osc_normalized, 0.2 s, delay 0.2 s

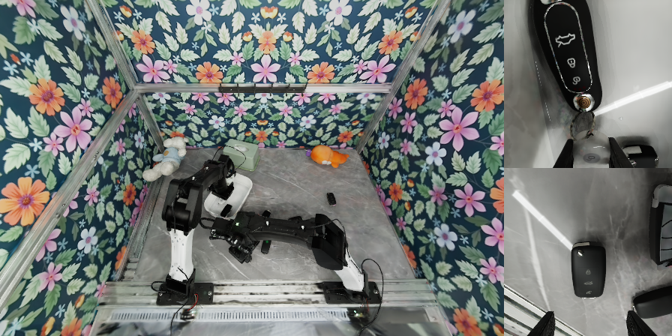R 130 88 64, -1 -2 -100, 76 -65 1, 56. L 398 197 31, 6 -2 -100, -47 -88 -1, 30. Camera -122 67 896, 63 -1 -78, -1 -100 0

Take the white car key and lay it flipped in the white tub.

[0.001, -0.004, -0.004, -0.007, -0.003, 0.003, -0.21, 0.014, -0.005, 0.018, -0.010, -0.018, -0.001, 0.09]
